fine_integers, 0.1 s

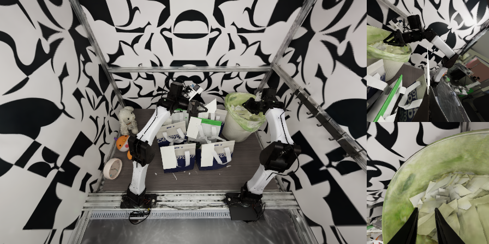R 501 -369 293, 72 13 -68, -32 -80 -50, 31. L 357 -66 404, -28 -96 -10, -80 17 58, 0. Camera -118 61 893, 63 -2 -78, -1 -100 1
50079,-36891,29341,-24819,7263,-10156,3143,35683,-6646,40409,13862,-9793,5027,15

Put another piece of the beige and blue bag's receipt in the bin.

50163,-36792,29559,-24752,7241,-10239,3200,35682,-6646,40409,13880,-9782,5049,0
